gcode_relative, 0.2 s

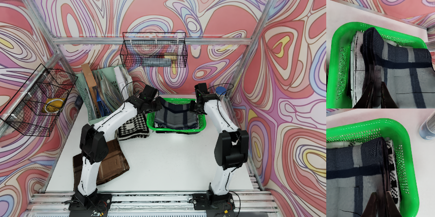R 454 -252 168, 47 2 -88, -17 -98 -12, 9. L 472 -27 185, 56 -36 -75, -3 -91 41, 9. Camera -116 -60 888, 63 0 -78, 0 -100 -1

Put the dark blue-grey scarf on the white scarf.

T1 G91 G1 X0.1 Y-0.5 Z-14.2 A-0.3 B0.0 C0.2 S0.0
T2 G91 G1 X0.0 Y2.3 Z-16.6 A1.5 B-0.3 C0.1 S0.0
